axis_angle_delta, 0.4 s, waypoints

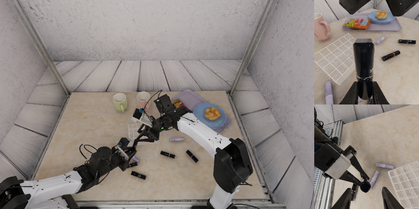R 277 21 211, -8 80 -60, 97 -8 -24, 47. L 246 61 119, 65 -65 -40, -71 -71 0, 19. Camera -129 -57 884, 66 0 -75, 0 -100 0

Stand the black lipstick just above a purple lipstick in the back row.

right position: -0.5 0.3 -0.1; rotation: -0.04 0.76 0.65 1.3; gripper: 4.6
left position: 0.0 -0.5 1.5; rotation: -0.61 -0.67 -0.43 3.9; gripper: 0.6
